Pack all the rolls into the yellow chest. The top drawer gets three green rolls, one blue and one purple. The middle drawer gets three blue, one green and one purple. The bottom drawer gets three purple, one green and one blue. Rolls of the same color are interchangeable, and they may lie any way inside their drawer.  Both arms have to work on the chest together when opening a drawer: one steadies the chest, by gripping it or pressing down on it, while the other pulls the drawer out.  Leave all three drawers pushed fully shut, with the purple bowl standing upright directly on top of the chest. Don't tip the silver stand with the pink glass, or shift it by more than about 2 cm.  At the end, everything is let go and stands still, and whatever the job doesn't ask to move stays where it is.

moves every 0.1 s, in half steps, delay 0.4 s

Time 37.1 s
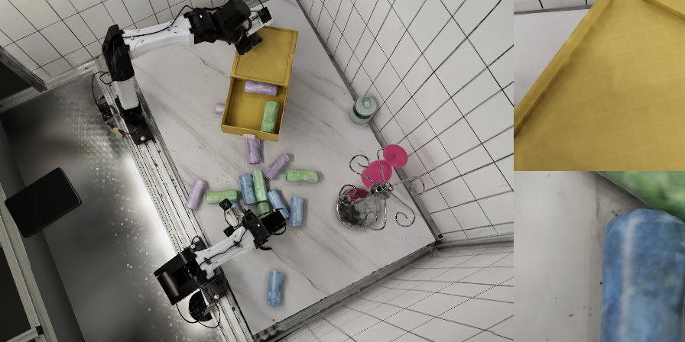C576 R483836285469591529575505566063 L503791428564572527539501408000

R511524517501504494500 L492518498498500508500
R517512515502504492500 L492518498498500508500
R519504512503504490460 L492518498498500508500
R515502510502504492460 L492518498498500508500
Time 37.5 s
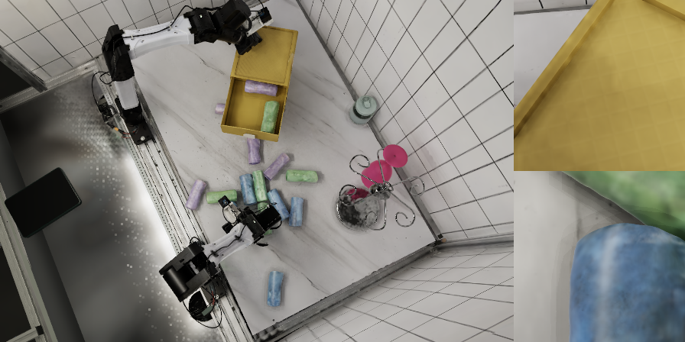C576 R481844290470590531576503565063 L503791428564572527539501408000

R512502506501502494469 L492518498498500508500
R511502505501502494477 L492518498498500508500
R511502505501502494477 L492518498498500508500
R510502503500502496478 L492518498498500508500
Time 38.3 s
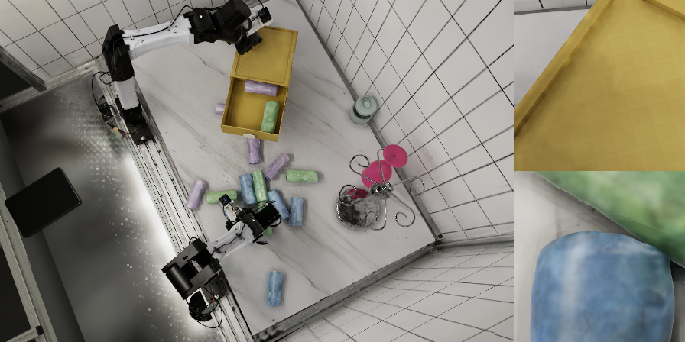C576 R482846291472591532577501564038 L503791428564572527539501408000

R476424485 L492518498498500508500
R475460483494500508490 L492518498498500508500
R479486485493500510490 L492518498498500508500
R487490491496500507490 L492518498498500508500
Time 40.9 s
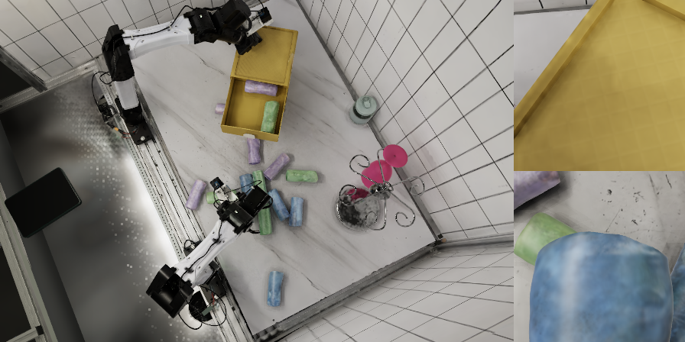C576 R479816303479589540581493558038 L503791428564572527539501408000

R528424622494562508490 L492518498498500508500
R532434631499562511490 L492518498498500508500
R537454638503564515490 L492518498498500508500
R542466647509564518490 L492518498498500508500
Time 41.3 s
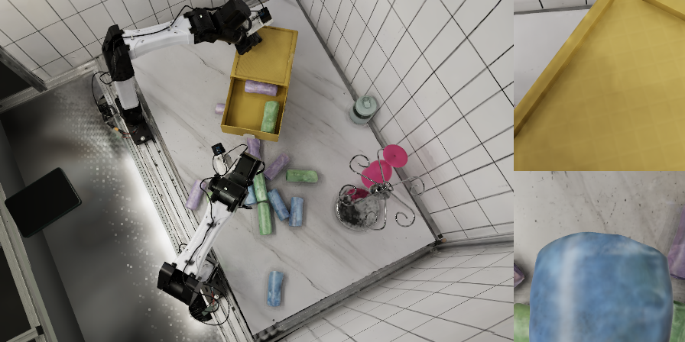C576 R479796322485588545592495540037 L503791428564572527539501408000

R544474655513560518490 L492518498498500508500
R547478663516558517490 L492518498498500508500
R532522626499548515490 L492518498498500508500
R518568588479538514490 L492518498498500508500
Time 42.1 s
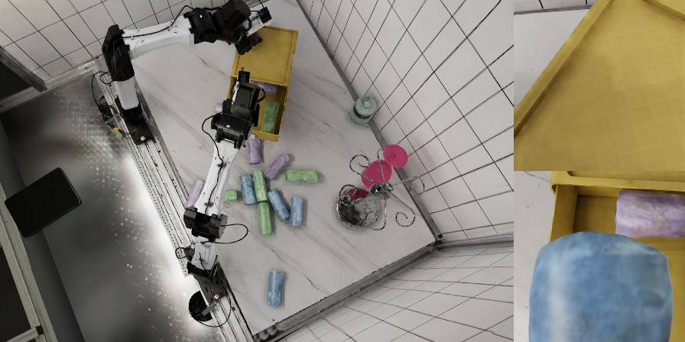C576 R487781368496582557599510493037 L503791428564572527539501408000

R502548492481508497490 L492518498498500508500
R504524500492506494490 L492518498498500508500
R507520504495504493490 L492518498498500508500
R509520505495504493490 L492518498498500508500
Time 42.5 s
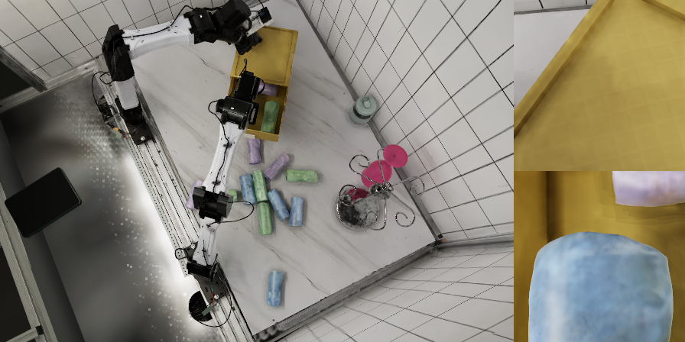C576 R486799370491592538597516484037 L503791428564572527539501408000

R509520505496504494490 L492518498498500508500
R508520506496504494490 L492518498498500508500
R508518506496502494490 L492518498498500508500
R505514507 L492518498498500508500
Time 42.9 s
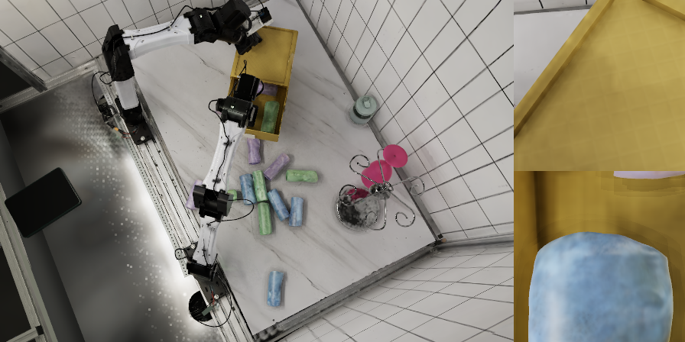C576 R485801369491594534597516482037 L503791428564572527539501408000

R505510507 L492518498498500508500
R504504506 L492518498498500508500
R503498504 L492518498498500508500
R501494503 L492518498498500508500
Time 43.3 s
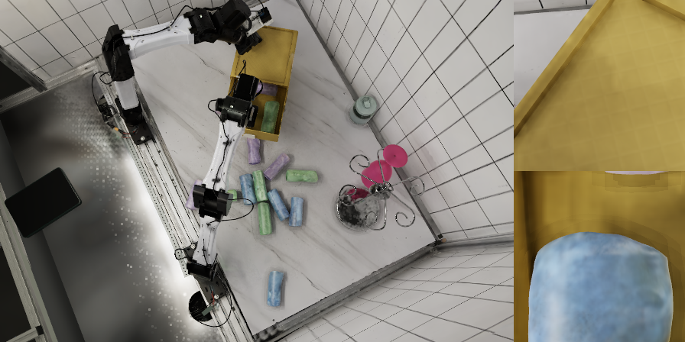C576 R485802369493594532597513480037 L503791428564572527539501408000

R501492503 L492518498498500508500
R501492503 L492518498498500508500
R499494502 L492518498498500508500
L492518498498500508500
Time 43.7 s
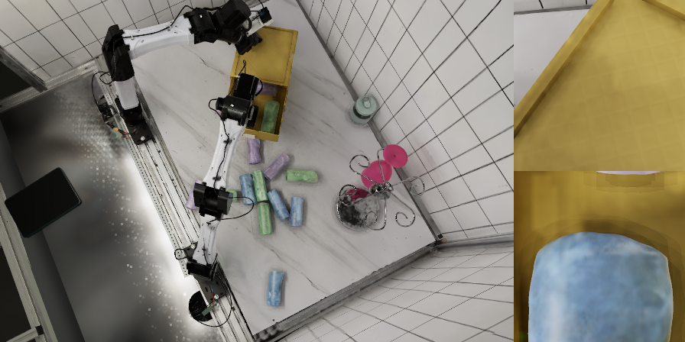C576 R486804369495595531597512480037 L503791428564572527539501408000

R499504497 L492518498498500508500
R499504497 L492518498498500508500
R499504497 L492518498498500508500
R499504497 L492518498498500508500
R499504497499500502514 L492518498498500508500
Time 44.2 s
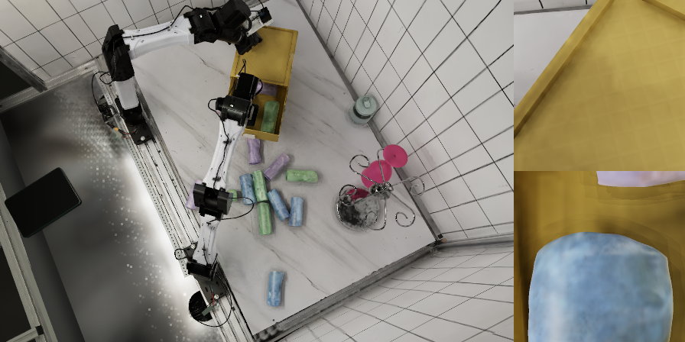C576 R486802370495594533597512480037 L503791428564572527539501408000

R499504497499500502512 L492518498498500508500
R499504497499500502510 L492518498498500508500
L492518498498500508500
L492518498498500508500
L492518498498500508500
R508440502521500495500 L492518498498500508500
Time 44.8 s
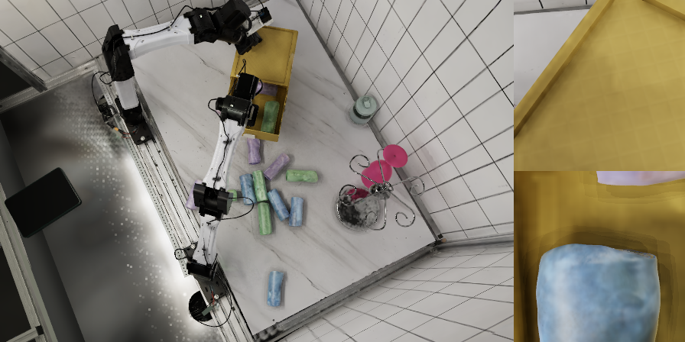C576 R486803370495594533597512480048 L503791428564572527539501408000

R516382504540500491500 L492518498498500508500
R515340488551508488500 L492518498498500508500
R515306474556516486500 L492518498498500508500
R495360426529542497500 L492518498498500508500
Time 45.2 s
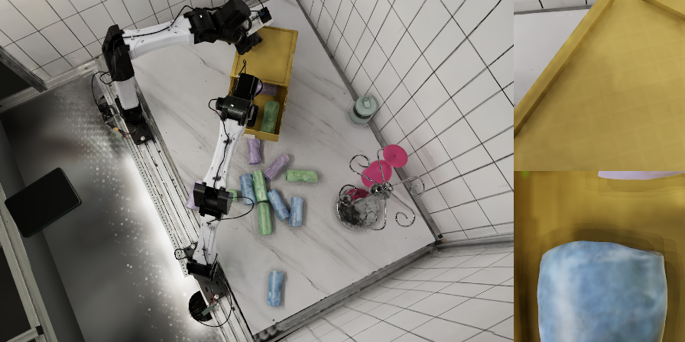C576 R486804370494595532597513480048 L503791428564572527539501408000

R479432388497564510500 L492518498498500508500
R465516361476584517522 L492518498498500508500
R458558353468594515522 L492518498498500508500
R454578353476594503511 L492518498498500508500
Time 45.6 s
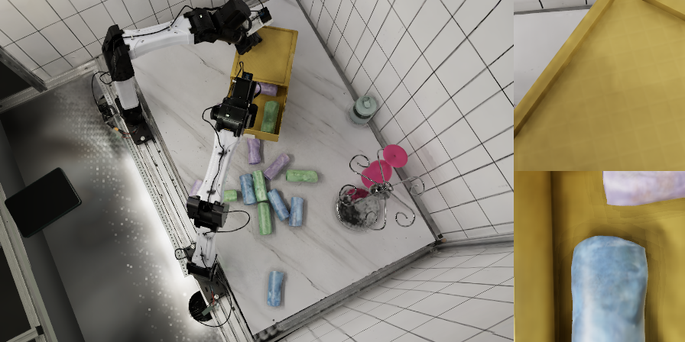C576 R486786367499588548597513479048 L503791428564572527539501408000

R462570364489592490500 L492518498498500508500
R472570375500588482500 L492518498498500508500
R478570390506586476500 L492518498498500508500
R480576398506590474500 L492518498498500508500
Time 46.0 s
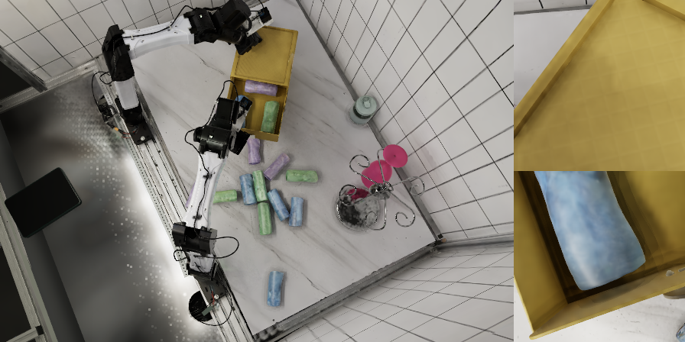C576 R477792342508595532580513441070 L503791428564572527539501408000

R479584400505592473500 L492518498498500508500
R489592416506586474500 L492518498498500508500
R501596428506580474500 L492518498498500508500
R516568465511560479500 L492518498498500508500
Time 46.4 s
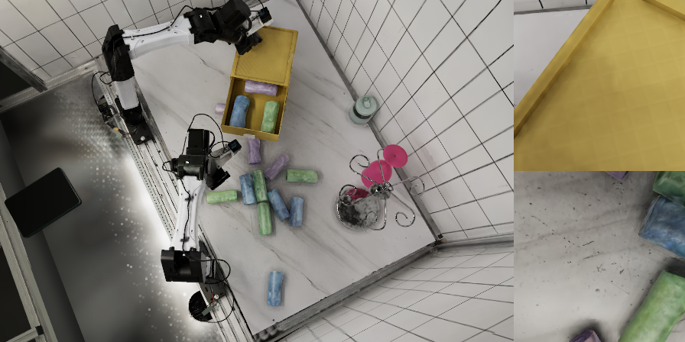C576 R468806322522596519558503418070 L503791428564572527539501408000

R523540498514538482500 L492518498498500508500
R522512514512522486500 L492518498498500508500
R521498511509510487500 L492518498498500508500
R519494503504506488500 L492518498498500508500
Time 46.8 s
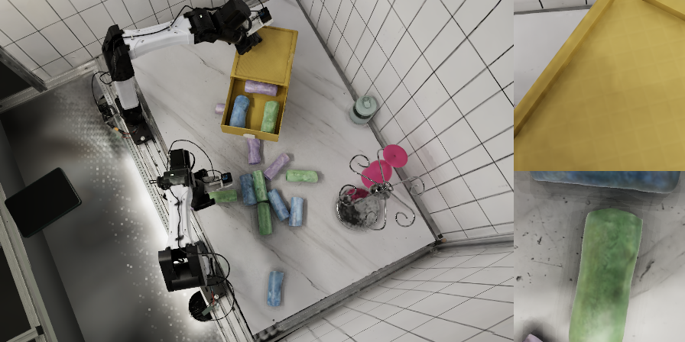C576 R463824307534594504525495403070 L503791428564572527539501408000

R518494496502504487500 L492518498498500508500
R517494493499502488500 L492518498498500508500
R518494491497502487500 L492518498498500508500
R515494492498502490500 L492518498498500508500
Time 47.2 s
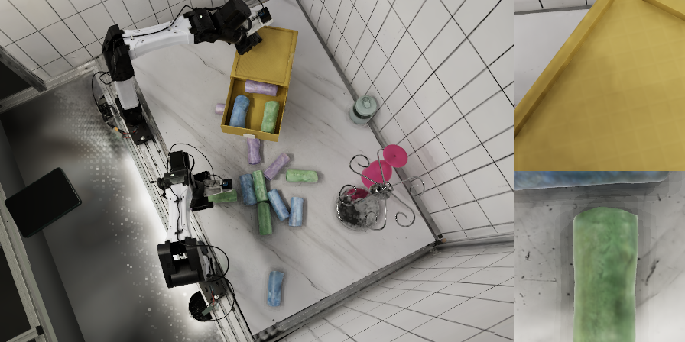C576 R463828308537593505514499401070 L503791428564572527539501408000

R511494492497500492500 L492518498498500508500
R506496492 L492518498498500508500
R504498493 L492518498498500508500
R502500496 L492518498498500508500
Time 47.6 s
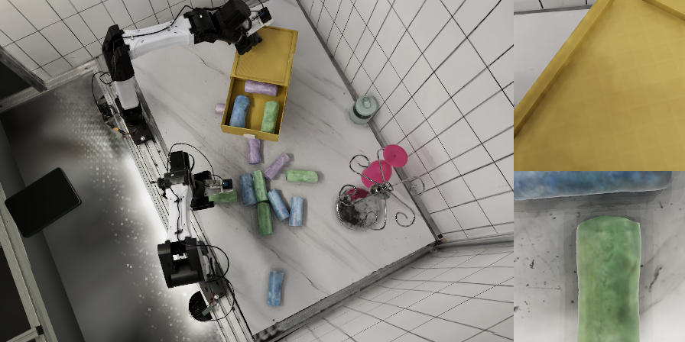C576 R464828309539592506513500401070 L503791428564572527539501408000

L492518498498500508500
L492518498498500508500
L492518498498500508500
R508528502 L492518498498500508500
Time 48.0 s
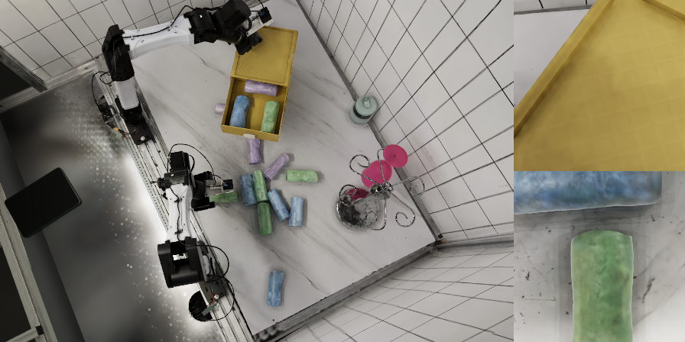C576 R466827308542591504513499401070 L503791428564572527539501408000

R519556503 L492518498498500508500
R524572506 L492518498498500508500
R528580519 L492518498498500508500
R527580530507496504500 L492518498498500508500
R519556532510494503500 L492518498498500508500
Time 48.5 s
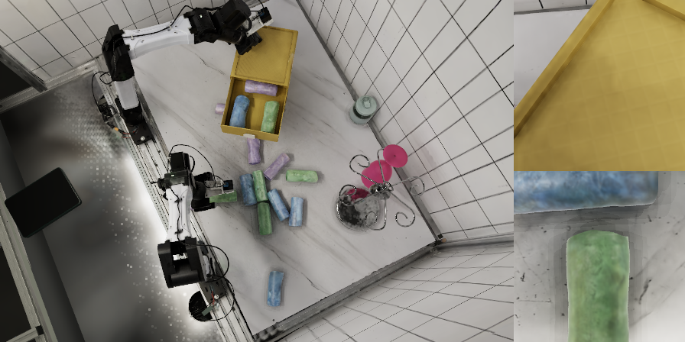C576 R466829307542591503512498401070 L503791428564572527539501408000

R512540533510494503500 L492518498498500508500
R508530533512494504500 L492518498498500508500
R507526526508496502460 L492518498498500508500
R504522518505496503460 L492518498498500508500
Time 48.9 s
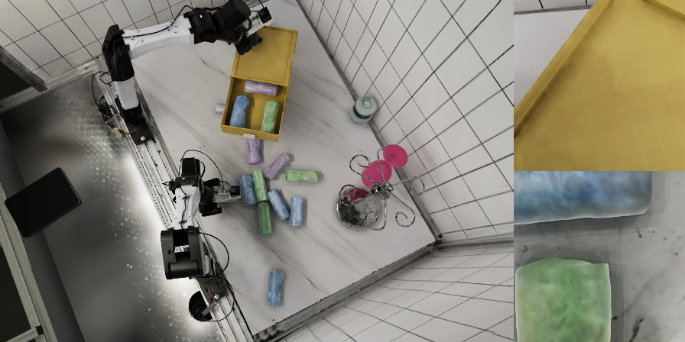C576 R471842304542591499511494401070 L503791428564572527539501408000

R501512516505496503463 L492518498498500508500
R500508513504496502482 L492518498498500508500
R499476511504498502484 L492518498498500508500
R499444511504498502484 L492518498498500508500
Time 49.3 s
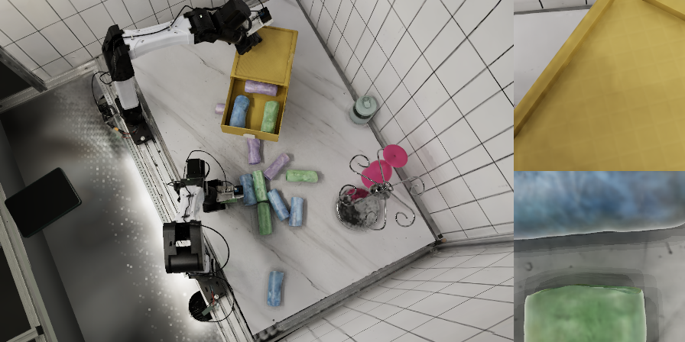C576 R473846307542591502512497401042 L503791428564572527539501408000

R499414511504498502484 L492518498498500508500
R498390517505498503490 L492518498498500508500
R499418511 L492518498498500508500
R500456500 L492518498498500508500
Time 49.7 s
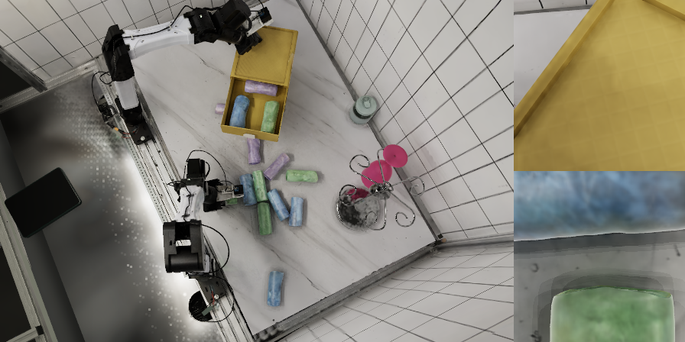C576 R473846307542591502513496401032 L503791428564572527539501408000

R500486491 L492518498498500508500
R501490498 L492518498498500508500
R499490506 L492518498498500508500
R500490509 L492518498498500508500
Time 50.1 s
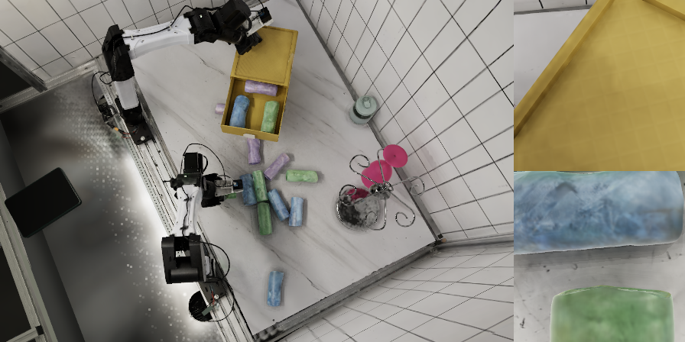C576 R473833309542591505513500401032 L503791428564572527539501408000

R498490513 L492518498498500508500
R498492513505500503490 L492518498498500508500
R495494509 L492518498498500508500
R497498505 L492518498498500508500
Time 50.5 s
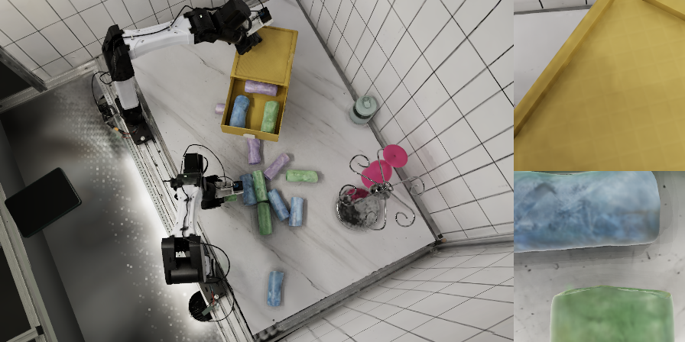C576 R473833307542591502513496401032 L503791428564572527539501408000

R498498504 L492518498498500508500
L492518498498500508500
L492518498498500508500
L492518498498500508500
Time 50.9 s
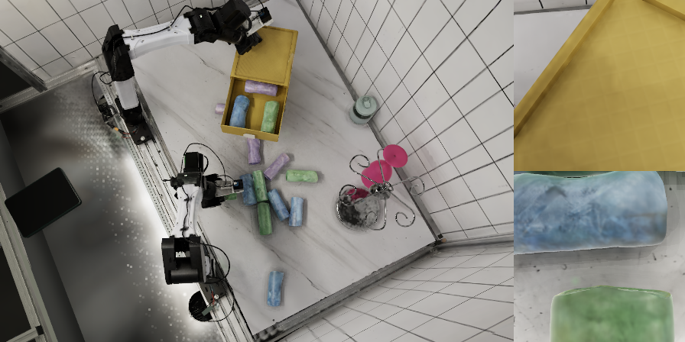C576 R473832308542591503513497401032 L503791428564572527539501408000

L492518498498500508500
L492518498498500508500
R514454530504480500490 L492518498498500508500
R528406555508460502490 L492518498498500508500
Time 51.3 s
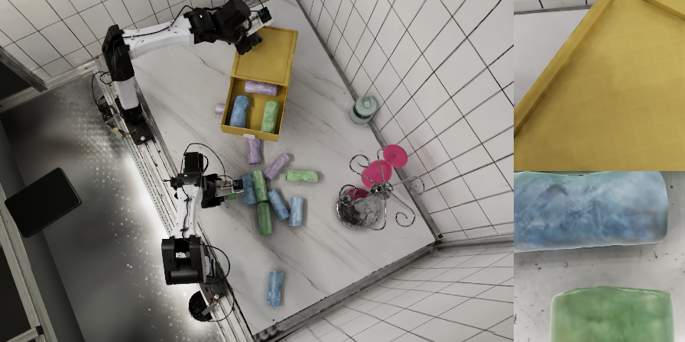C576 R473832308541591504513498401032 L503791428564572527539501408000

R540366576510444503490 L492518498498500508500
R540356576506432501490 L492518498498500508500
R535370572498426499490 L492518498498500508500
R532384570493424501490 L492518498498500508500
R531398583493422501490 L492518498498500508500
R533414598492420503490 L492518498498500508500
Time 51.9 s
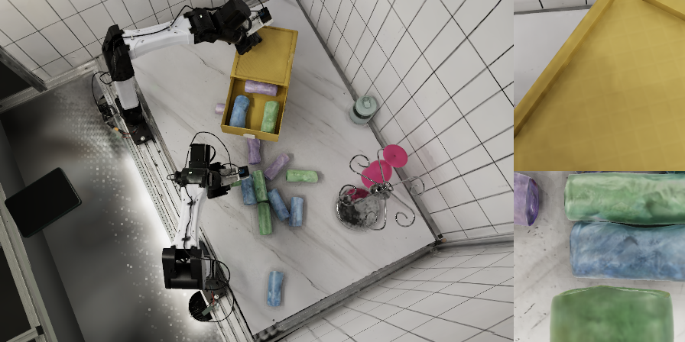C576 R478815319539590518527508404031 L503791428564572527539501408000

R532434613496414491490 L492518498498500508500
R532446626501410480490 L492518498498500508500
R534466641507410470490 L492518498498500508500
R537478656512412463490 L492518498498500508500
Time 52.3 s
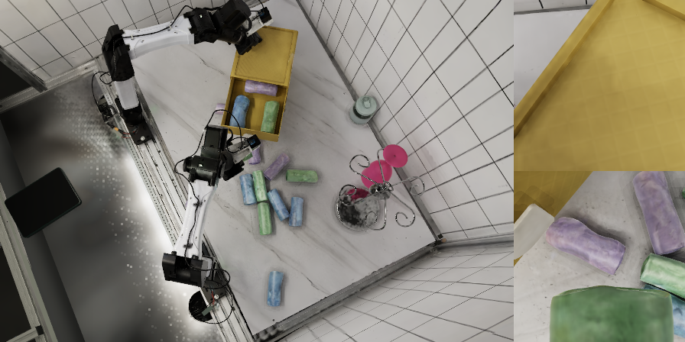C576 R487790333532588535555513418031 L503791428564572527539501408000

R542500660513418466490 L492518498498500508500
R542516663512422468490 L492518498498500508500
R525562614494442486490 L492518498498500508500
R506602564478462500490 L492518498498500508500
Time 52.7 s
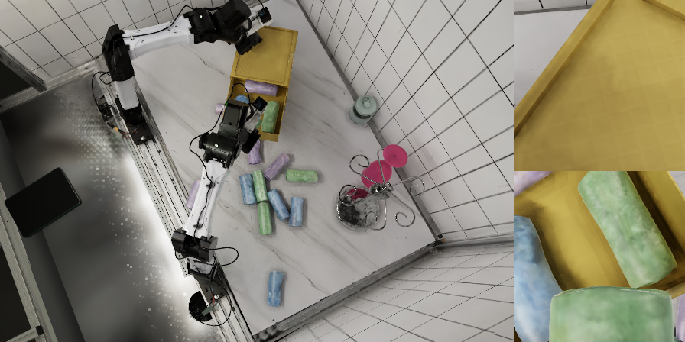C576 R495778352525584549583508445031 L503791428564572527539501408000

R486636518461478511490 L492518498498500508500
R482646500453486517490 L492518498498500508500
R487622500466490514490 L492518498498500508500
R489598499478492511490 L492518498498500508500
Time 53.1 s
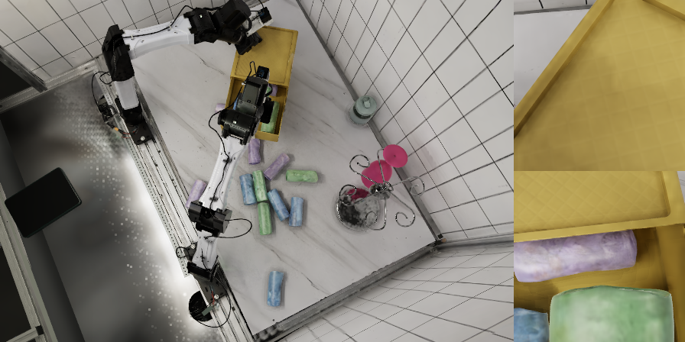C576 R503781372519580557596497473031 L503791428564572527539501408000

R489564499489494508490 L492518498498500508500
R492534507499496506490 L492518498498500508500
R495508513505496503490 L492518498498500508500
R497502514508498502490 L492518498498500508500
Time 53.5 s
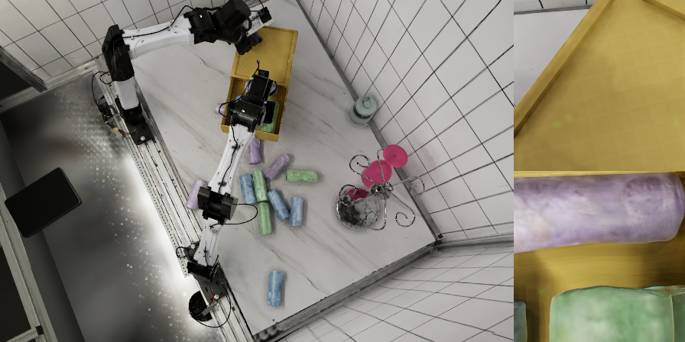C576 R502799372512590542598497480031 L503791428564572527539501408000

R496502512506498501490 L492518498498500508500
R495502511505498503490 L492518498498500508500
R495494509506498501490 L493518496498500508500
R496492507 L492518498498500508500
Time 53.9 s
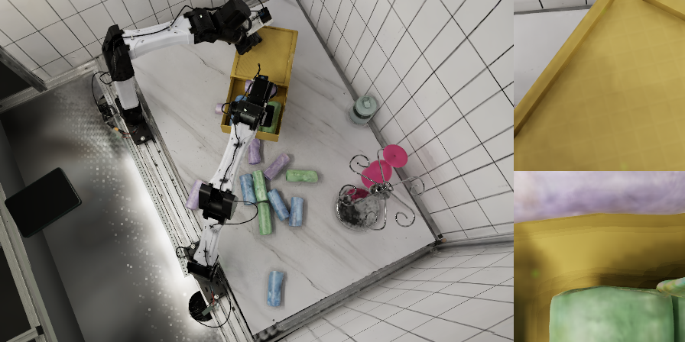C576 R502805371509592537598498481031 L503791428564572527538501408000

R496492503 L492518498498500508500
R497494501 L492518498498500508500
L492518498498500508500
L492518498498500508500
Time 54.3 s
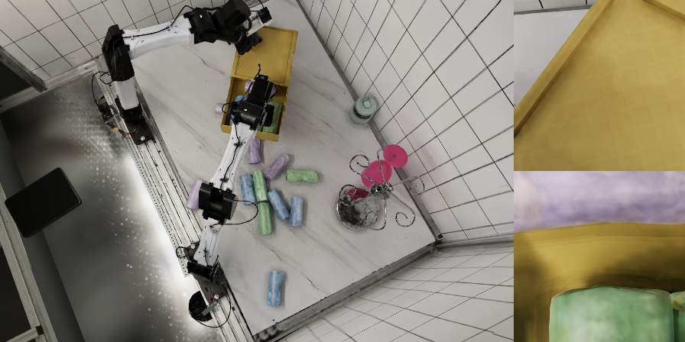C576 R501806372508592538598499481031 L503791428564572527538501408000

L492518498498500508500
L492518498498500508500
L492518498498500508500
L492518498498500508500
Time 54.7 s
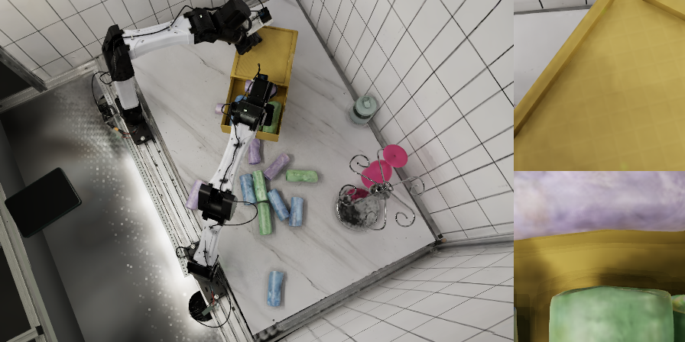C576 R501805372508591540598499481031 L503791428564572527538501408000

R498502499499500502517 L492518498498500508500
R498502499499500502517 L492518498498500508500
R498502499499500502513 L492518498498500508500
L492518498498500508500
L492518498498500508500
L492518498498500508500
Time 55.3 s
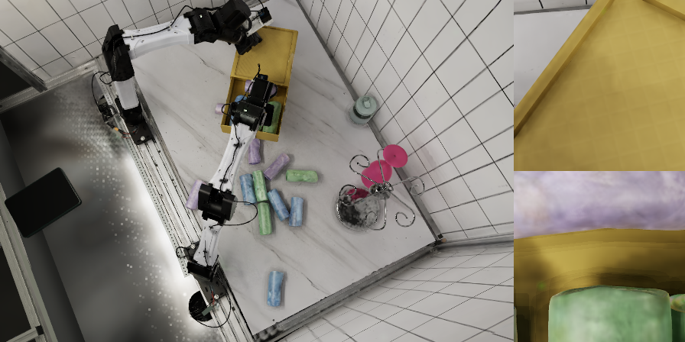C576 R501805372508591540598499482040 L503791428564572527538501408000

R501446503514500494500 L492518498498500508500
R500390504531500489500 L492518498498500508500
R501338507545500483500 L492518498498500508500
R501308512555500481500 L492518498498500508500
R497370462533494483500 L492518498498500508500
R494442416508488488500 L492518498498500508500
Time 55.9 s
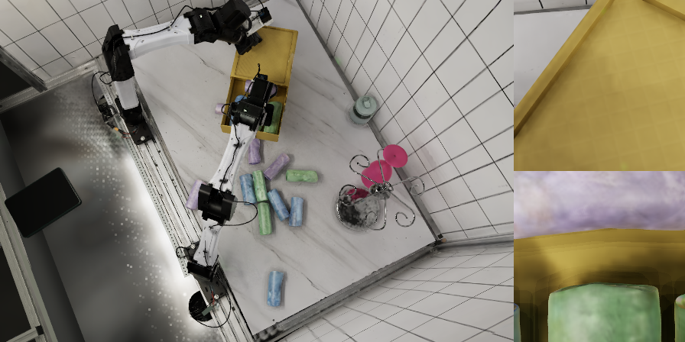C576 R501803372508591541598499482046 L503791428564572527538501408000

R491516372481484493500 L492518498498500508500
R499544358471482494500 L492518498498500508500
R501570361466478496500 L492518498498500508500
R499586362463476497500 L492518498498500508500
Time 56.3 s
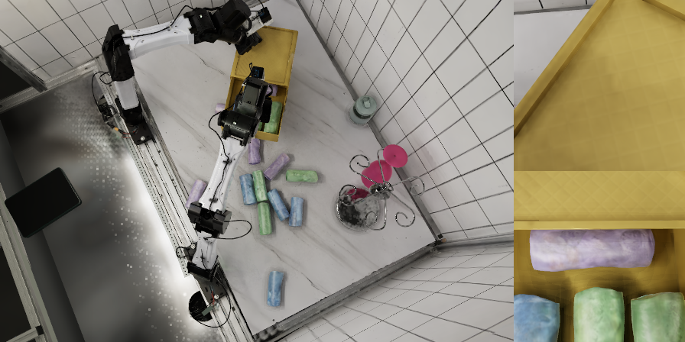C576 R500778368515579559598495483046 L503791428564572527538501408000

R504608374465472502500 L492518498498500508500
R507620385468470506500 L492518498498500508500
R512634401470470510500 L492518498498500508500
R516640416473468509500 L492518498498500508500
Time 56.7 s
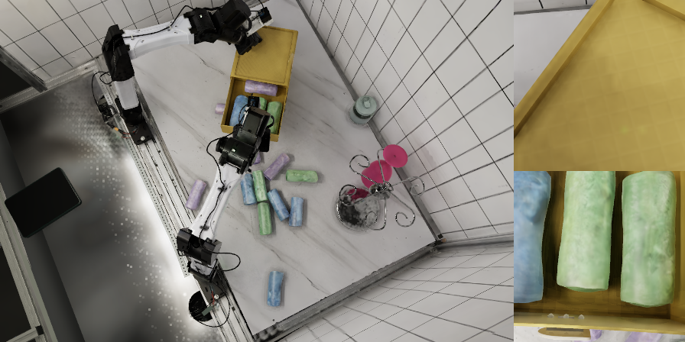C576 R499785341512587547599491492046 L503791428564572527538501408000

R518642442480470508500 L492518498498500508500
R521642464486472506500 L492518498498500508500
R517606493494480504500 L492518498498500508500
R514580512499486502500 L492518498498500508500
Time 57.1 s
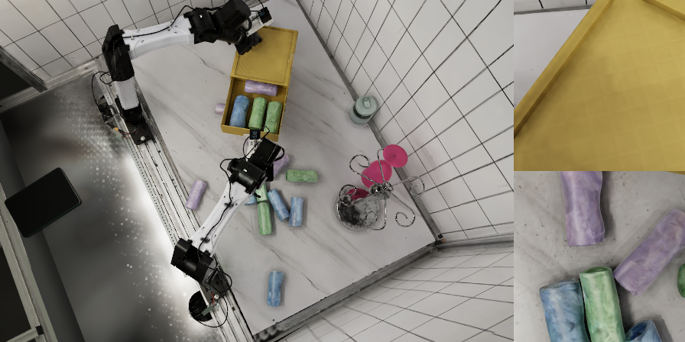C576 R501806321502595530600497504046 L503791428564572527538501408000

R509546518502492501500 L492518498498500508500
R505528512 L492518498498500508500
R500524504 L492518498498500508500
R497526501495498506500 L492518498498500508500
